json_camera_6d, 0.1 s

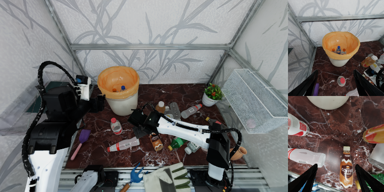R 2 203 701, -12 33 94, 90 -36 24, 86. L -225 -1 522, 9 -42 90, 99 8 -6, 80. Camera 795, 0 -64 -77
{"right": {"position": [0.002, 0.203, 0.701], "rotation": [-0.415, -0.873, 0.257, 0.902, -0.358, 0.240], "gripper": 0.086}, "left": {"position": [-0.225, -0.001, 0.522], "rotation": [0.045, -0.905, -0.423, 0.995, 0.079, -0.062], "gripper": 0.080}}

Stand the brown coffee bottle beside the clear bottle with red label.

{"right": {"position": [0.039, 0.217, 0.700], "rotation": [-0.430, -0.752, 0.499, 0.903, -0.361, 0.234], "gripper": 0.086}, "left": {"position": [-0.225, -0.001, 0.522], "rotation": [0.045, -0.904, -0.425, 0.995, 0.079, -0.062], "gripper": 0.080}}
